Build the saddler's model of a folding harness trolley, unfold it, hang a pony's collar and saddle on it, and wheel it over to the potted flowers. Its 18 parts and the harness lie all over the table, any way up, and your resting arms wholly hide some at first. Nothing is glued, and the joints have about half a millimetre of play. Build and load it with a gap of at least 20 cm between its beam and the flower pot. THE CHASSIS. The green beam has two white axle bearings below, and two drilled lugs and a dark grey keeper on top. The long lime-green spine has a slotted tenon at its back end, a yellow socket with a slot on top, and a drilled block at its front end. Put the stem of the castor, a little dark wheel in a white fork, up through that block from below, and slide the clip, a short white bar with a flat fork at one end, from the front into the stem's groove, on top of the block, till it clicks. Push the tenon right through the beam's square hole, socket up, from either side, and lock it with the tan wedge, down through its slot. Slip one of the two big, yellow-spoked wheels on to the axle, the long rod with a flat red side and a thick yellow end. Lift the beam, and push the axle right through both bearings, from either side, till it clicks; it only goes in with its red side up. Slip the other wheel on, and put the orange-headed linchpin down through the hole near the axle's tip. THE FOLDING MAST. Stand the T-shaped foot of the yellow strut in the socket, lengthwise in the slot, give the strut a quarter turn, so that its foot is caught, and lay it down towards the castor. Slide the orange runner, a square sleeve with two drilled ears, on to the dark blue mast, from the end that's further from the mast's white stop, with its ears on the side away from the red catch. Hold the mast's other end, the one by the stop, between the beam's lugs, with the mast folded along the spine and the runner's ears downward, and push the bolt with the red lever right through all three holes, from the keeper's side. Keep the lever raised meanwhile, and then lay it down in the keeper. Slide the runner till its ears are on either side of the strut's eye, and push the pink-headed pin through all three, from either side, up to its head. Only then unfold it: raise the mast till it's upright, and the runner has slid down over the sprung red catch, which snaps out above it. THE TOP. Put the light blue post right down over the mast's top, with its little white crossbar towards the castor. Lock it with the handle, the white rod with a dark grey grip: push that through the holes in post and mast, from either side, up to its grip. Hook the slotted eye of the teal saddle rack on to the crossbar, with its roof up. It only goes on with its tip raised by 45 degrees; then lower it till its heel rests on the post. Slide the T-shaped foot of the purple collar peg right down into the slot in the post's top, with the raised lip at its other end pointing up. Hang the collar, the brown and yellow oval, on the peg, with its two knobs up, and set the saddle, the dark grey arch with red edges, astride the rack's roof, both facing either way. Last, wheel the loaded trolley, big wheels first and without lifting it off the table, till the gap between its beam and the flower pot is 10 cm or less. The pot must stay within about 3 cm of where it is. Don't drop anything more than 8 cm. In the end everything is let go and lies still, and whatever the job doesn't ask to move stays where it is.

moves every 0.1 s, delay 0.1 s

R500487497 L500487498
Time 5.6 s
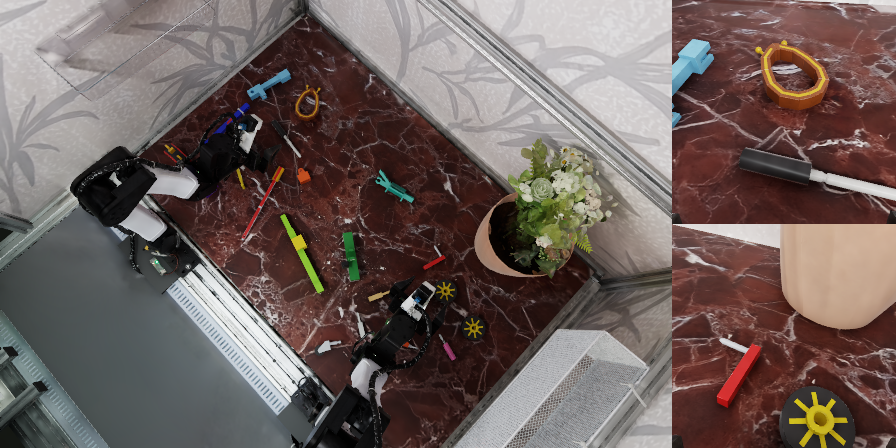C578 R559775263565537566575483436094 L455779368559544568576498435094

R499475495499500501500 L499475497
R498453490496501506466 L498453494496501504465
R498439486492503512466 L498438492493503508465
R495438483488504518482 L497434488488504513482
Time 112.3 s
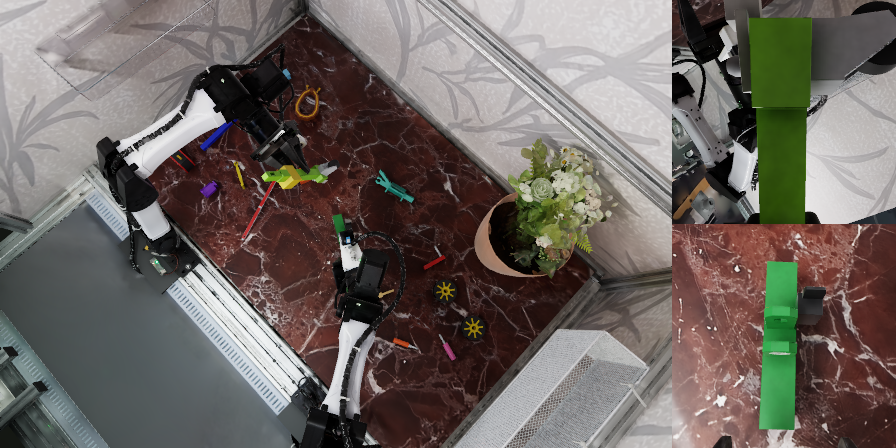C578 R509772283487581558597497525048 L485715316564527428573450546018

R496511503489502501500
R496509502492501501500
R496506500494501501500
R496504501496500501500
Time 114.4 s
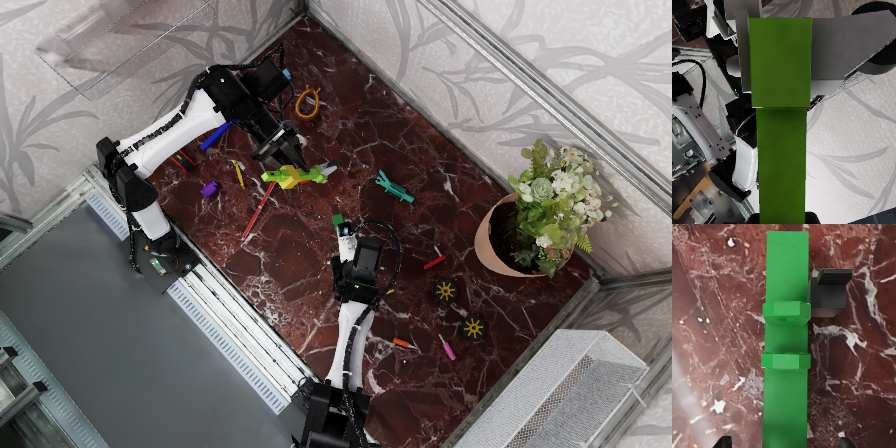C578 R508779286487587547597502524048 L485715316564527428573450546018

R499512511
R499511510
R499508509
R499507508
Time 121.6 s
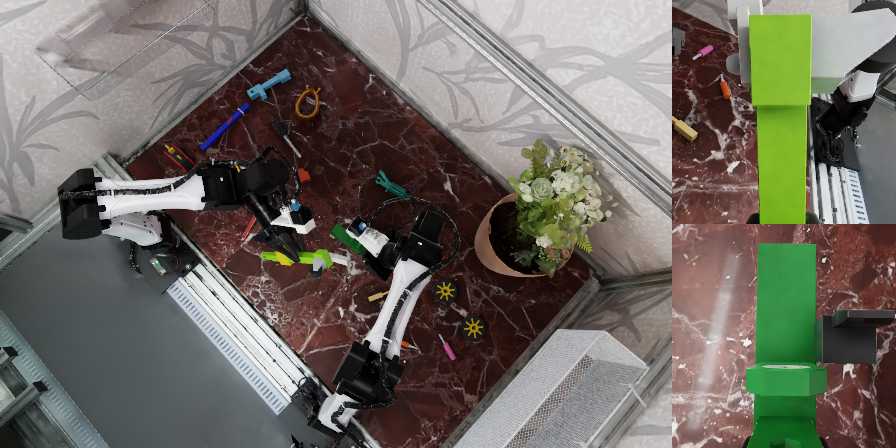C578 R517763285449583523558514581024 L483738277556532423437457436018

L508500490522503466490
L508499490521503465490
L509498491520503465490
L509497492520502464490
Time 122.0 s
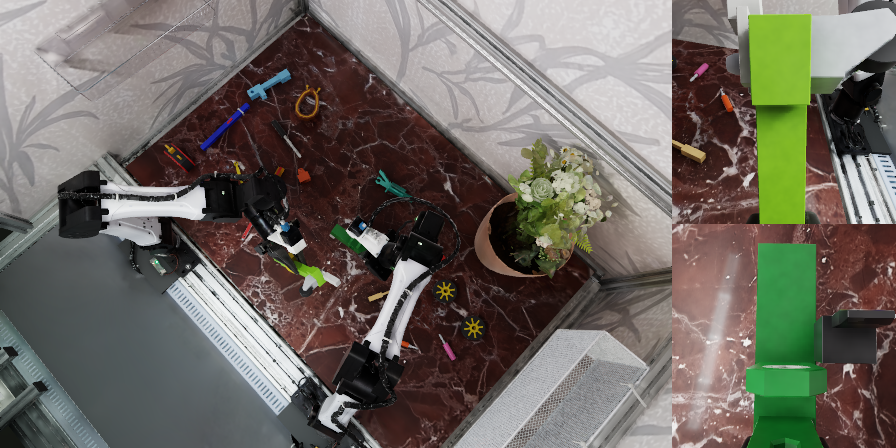C578 R517763285449583523558514581024 L483743272556531423424481437018

L510497491520502464490
L510498491519502465490
L510498491519502465490
L511499492518501465490
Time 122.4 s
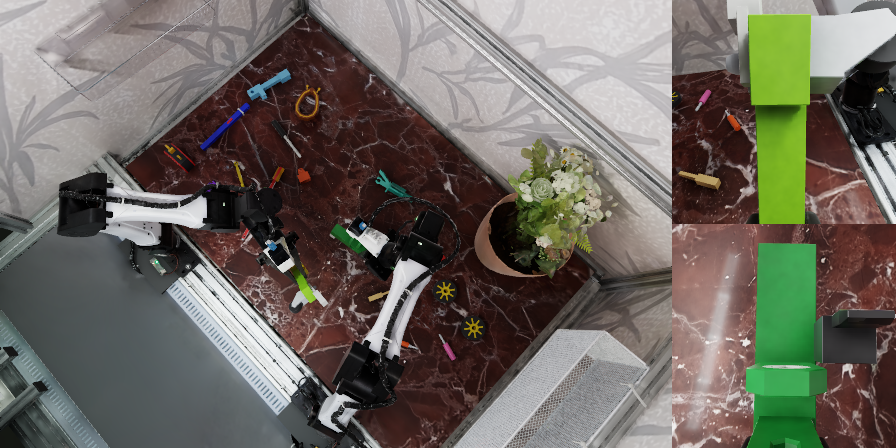C578 R517763286449583523558513581024 L482745266557528423418509443018

L511502492518501466490
L511503492518500466490
L511501493517500466490
L510500493517500465490
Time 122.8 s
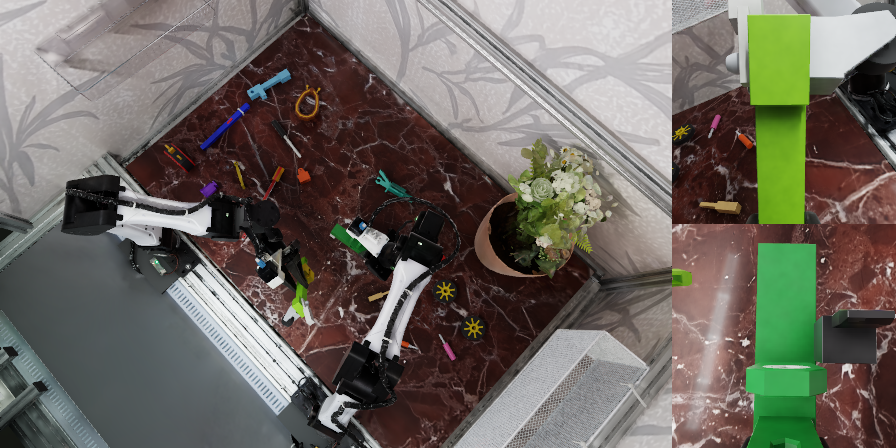C578 R517763286449583523558513581024 L483749261557525422419535452018

L511499494516499465490
L510498494516499465490
L510497494515499464490
L510496495515498464490
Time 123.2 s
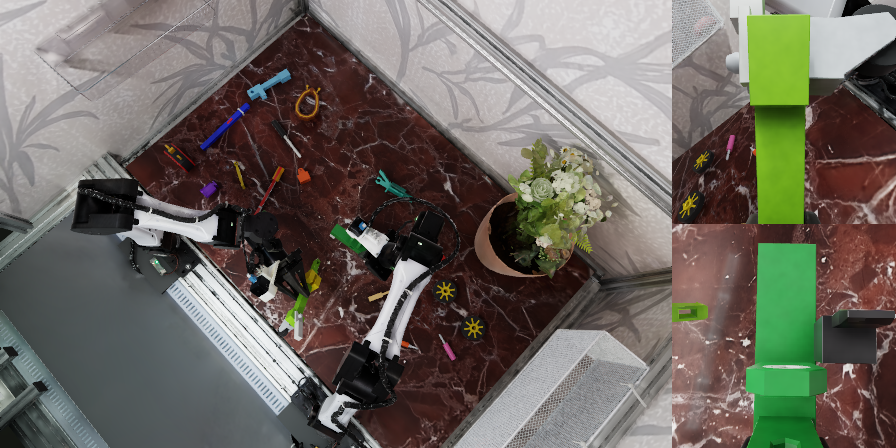C578 R517763286449583523558514581024 L483753257558521421428558463018

L510496495515498464490
L509492499511497471490
L509490500510496471490
L508490501510496472490
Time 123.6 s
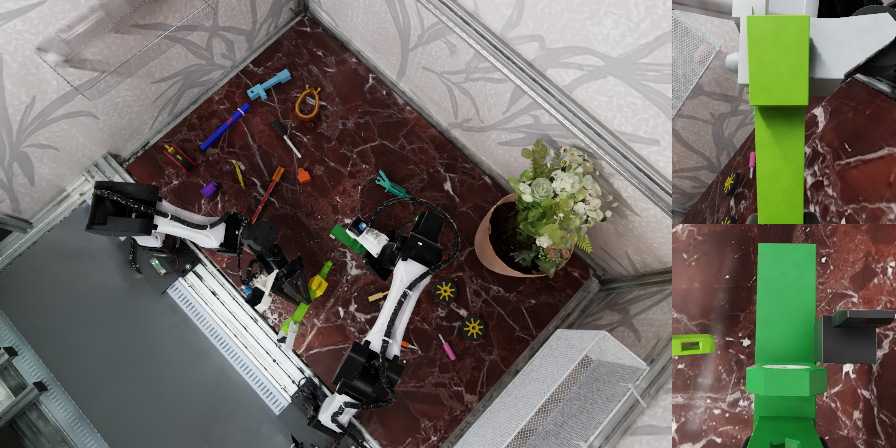C578 R517763286449583523558514581024 L484756254558517420442577474018

L507492501509496475490
L506494501509496474490
L507494501510497471490
L506493502508496475490
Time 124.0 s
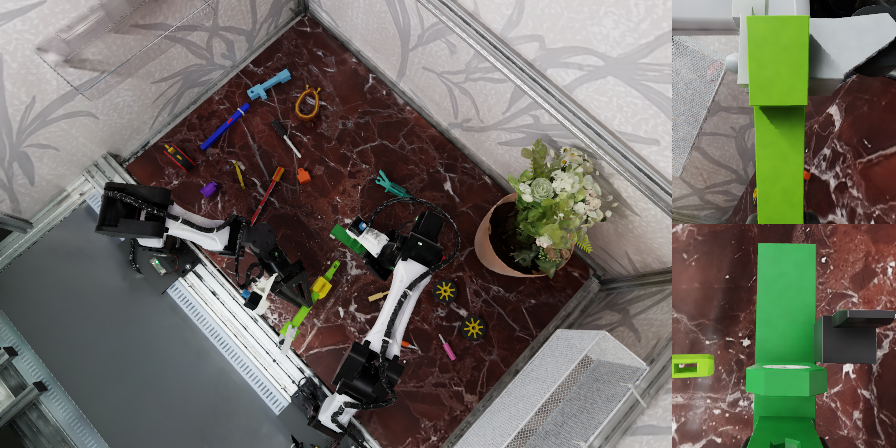C578 R517763286449583523558514581024 L485757252559513420456588481018

L506492505508496474490
L506488507508496472490
L506489507507495477490
L503489506505495483490
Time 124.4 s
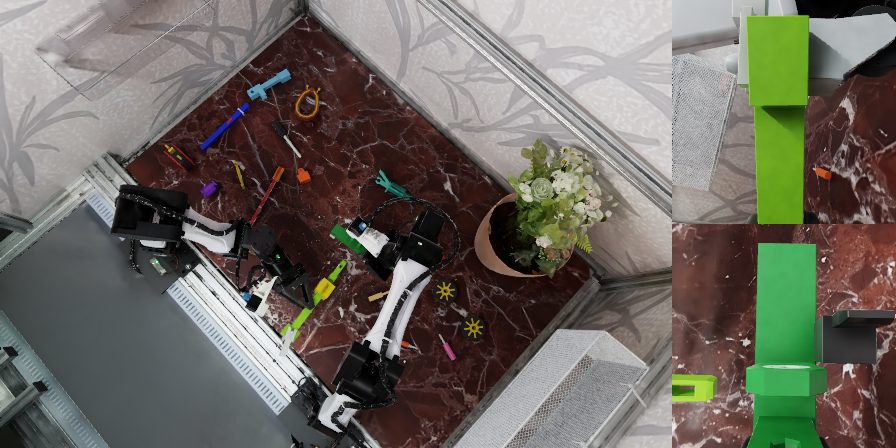C578 R517763286449583523558514581024 L486758252559508420471595489018

L502486505502495487490
L502488505501495489490
L502489505501495491490
L502491506501495492490
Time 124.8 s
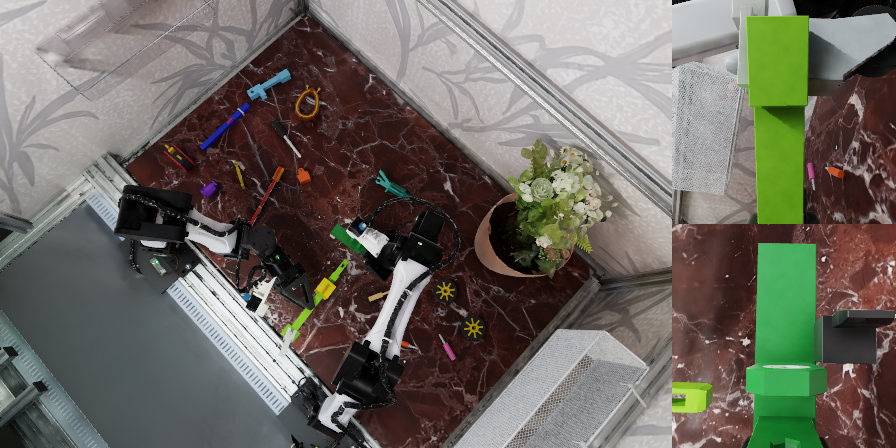C578 R517763285449583523558514581024 L486757252559506420478597491018

L502492506500495494490
L502492504500496495490
L502493503500497496490
L502495502
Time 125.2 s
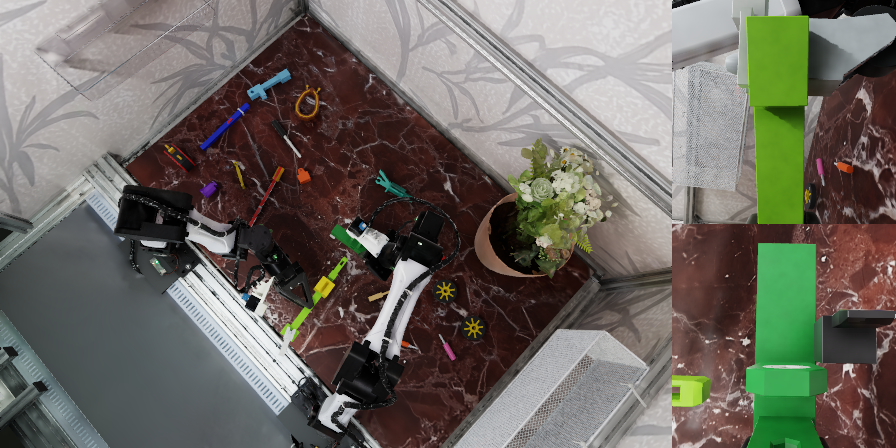C578 R517763285449583523558514581024 L486756252561504421483598491018

L501496501
L500498500
hold
hold
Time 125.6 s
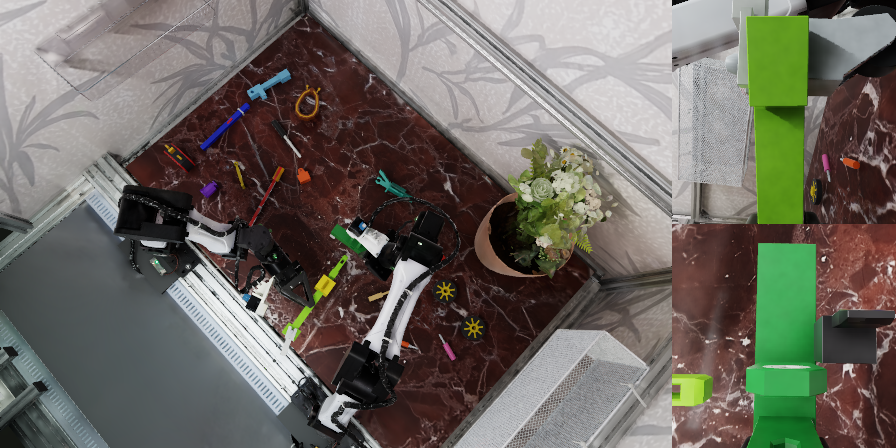C578 R517763285449583523558514581024 L487756253563503422484598491018

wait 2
L500500501501501497490
L501501502502501495490
L503501504502501495490
L505504507502501497490
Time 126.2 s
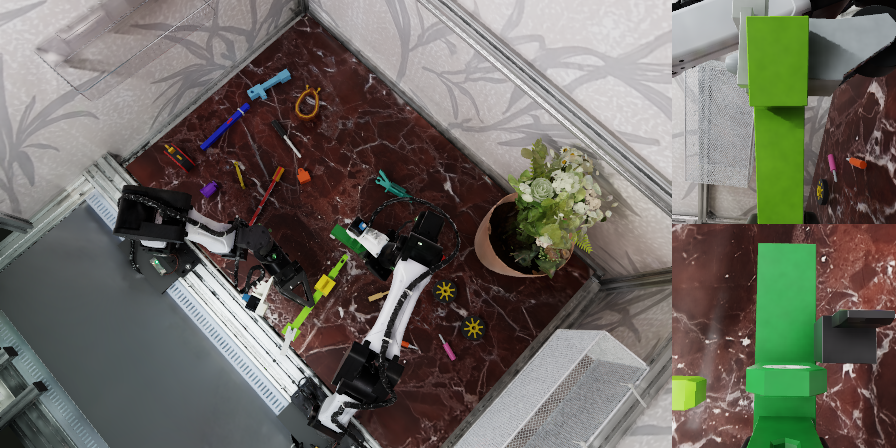C578 R517763285449583523558514581024 L487754253563501422488599492018

L507507508
L508508508
L507507504
L505505502
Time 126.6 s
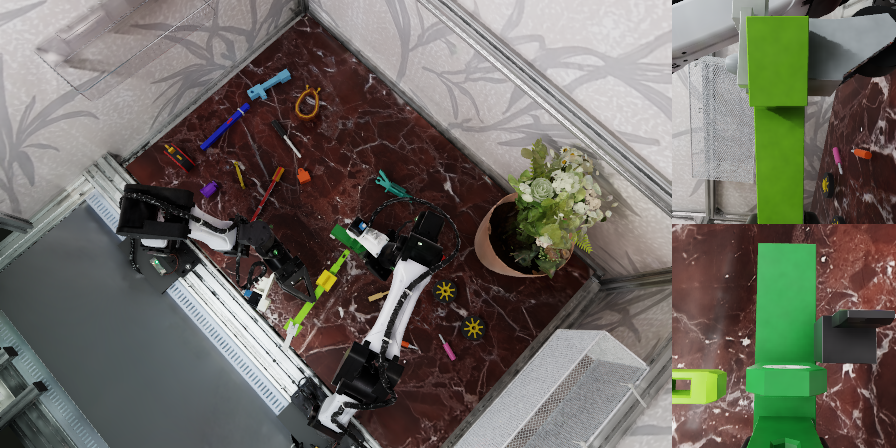C578 R517763285449583523558513581024 L488755256563501423490599493018

L504505500
L504505500
L504505500
L504506500
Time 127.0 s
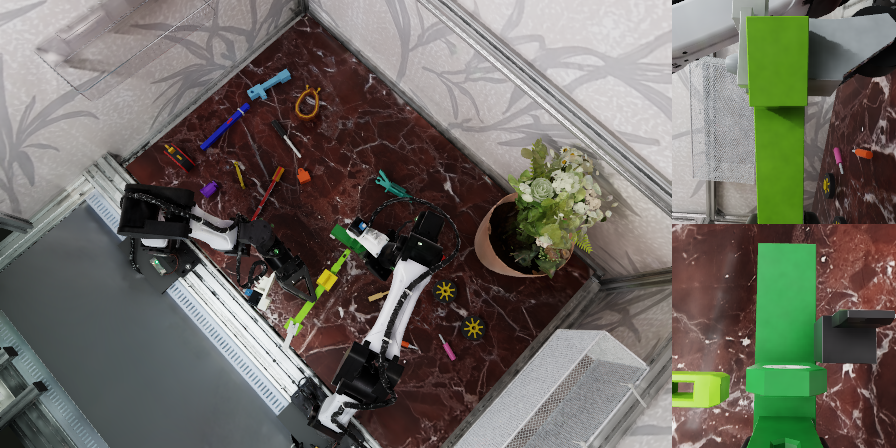C578 R517763285449583523558513581024 L488754256563501422490599493018

L503505501
L502503501
hold
hold
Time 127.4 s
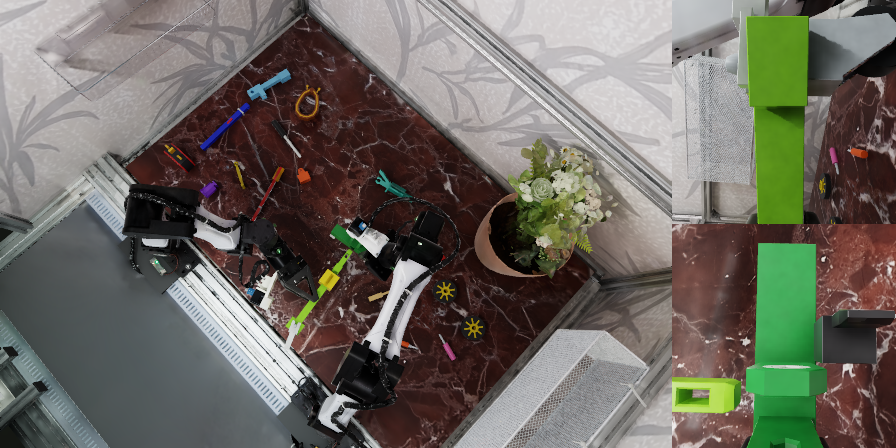C578 R517763285449583523558513581024 L489756256562501422489599493018

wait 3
R500499499
R500499498500501499490
R500498496
R500498496
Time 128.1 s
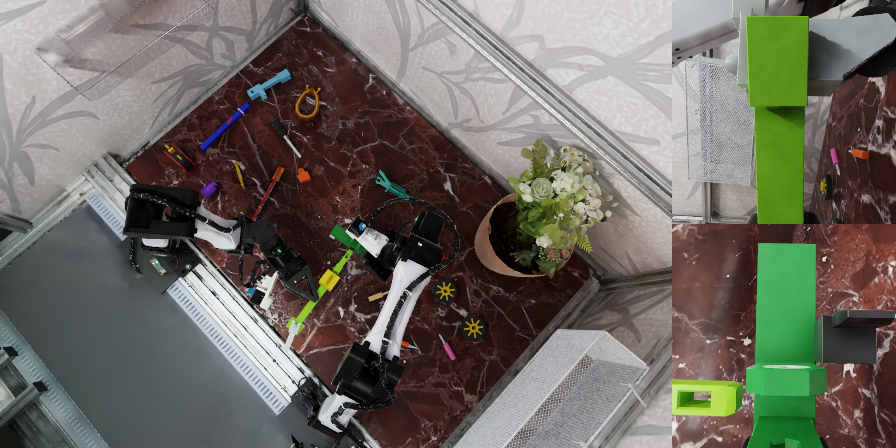C578 R517763285449583523558514580024 L489756256562501421490599493018

R501498498
R501499498500501498490
hold
hold
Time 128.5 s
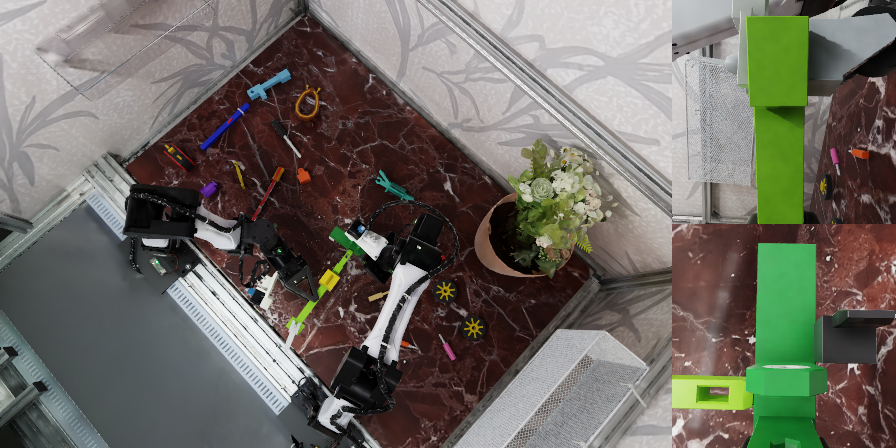C578 R517762284450583523558513580024 L489756256562501421490599493018

R501500501
R501501502
R501501502
hold
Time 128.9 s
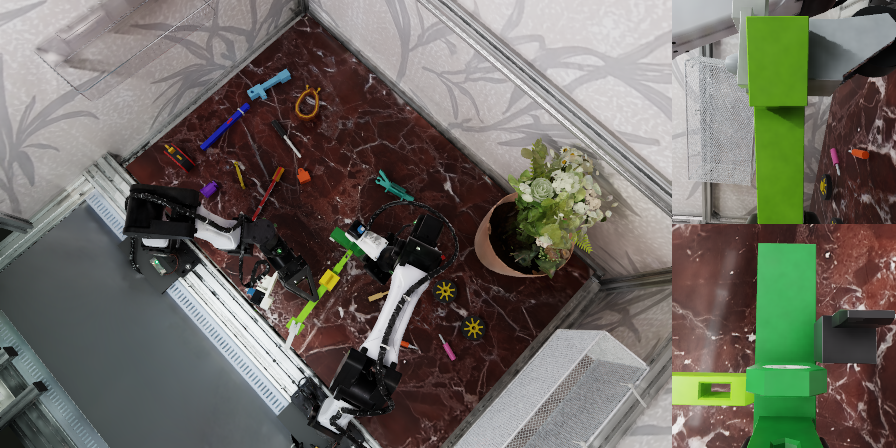C578 R517762283451584523559512580024 L489756256562501421490599493018

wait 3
R498500500
R497500499
R496500498
R496500497
R496499497
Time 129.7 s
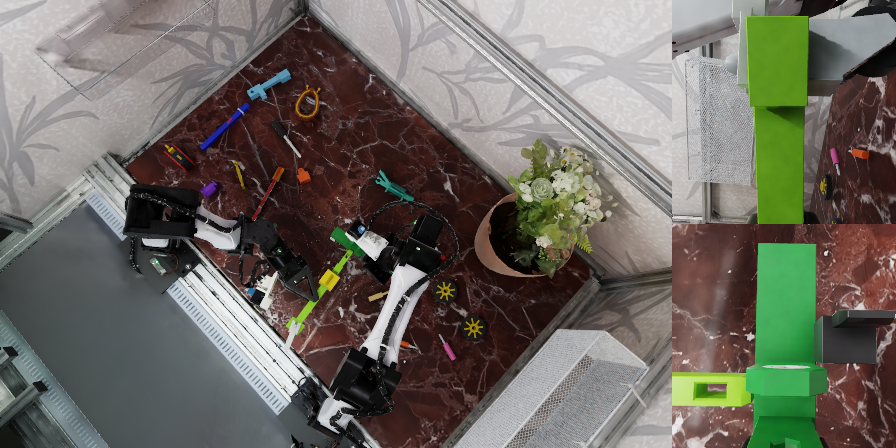C578 R517762283451584523559513579024 L489756256562501421490599493018

R496498498
R496498498
R495498497
R495498498
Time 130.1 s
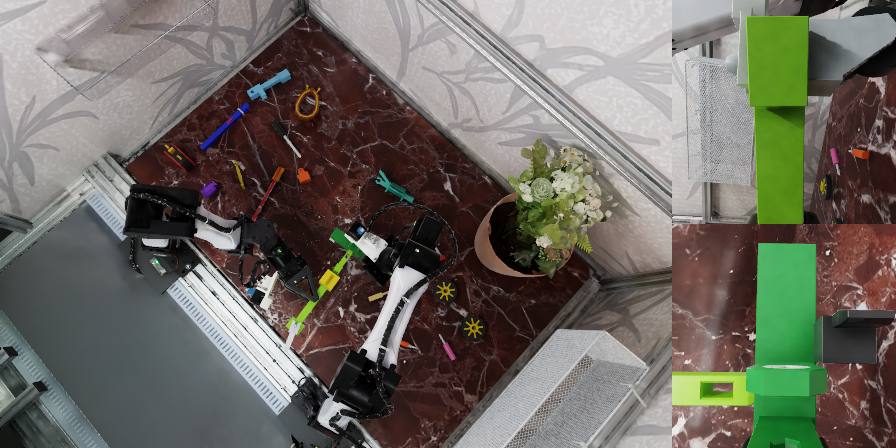C578 R517762283451584524560512579024 L489756256562501421490599493018

R495498498
R496499498
R496499498
R496499498
R496499498
R496499498
